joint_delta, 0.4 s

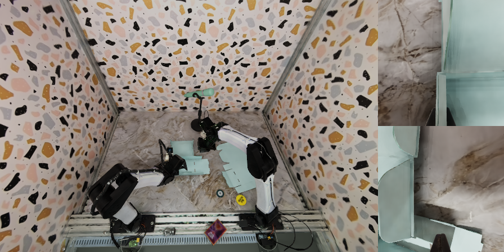R joints 31 121 95 -53 -14 32, 361 -37 65, 5 31 -95, 2 -95 -31, 0. L joints -43 89 34 -4 -29 -35, 288 148 25, 66 5 -75, 3 -100 -4, 6. Camera -129 63 868, 65 -3 -76, -2 -100 2

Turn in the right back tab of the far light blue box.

R501504499502506502500 L500500500500500500495
